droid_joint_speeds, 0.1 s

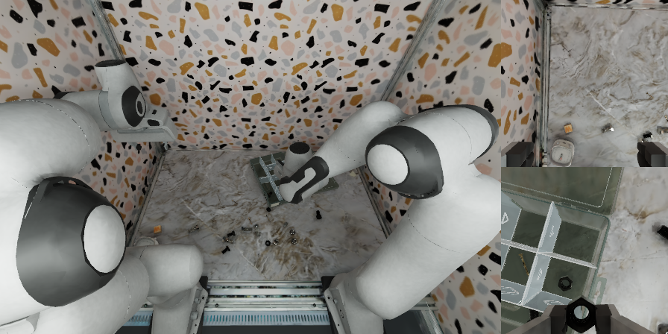R joints 30 11 -6 -150 -7 162 132, 396 -120 109, 5 -4 -100, -82 -57 -2, 20. L joints 5 -27 8 -141 4 114 54, 390 406 383, -1 0 -100, 3 -100 0, 78. Camera -131 68 894, 65 -1 -76, 0 -100 1

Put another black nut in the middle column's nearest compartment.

[-0.09, 0.10, 0.03, 0.14, 0.16, -0.05, 0.14, 0.88, 0.00, 0.00, 0.00, 0.00, 0.00, 0.00, 0.00, 0.00]
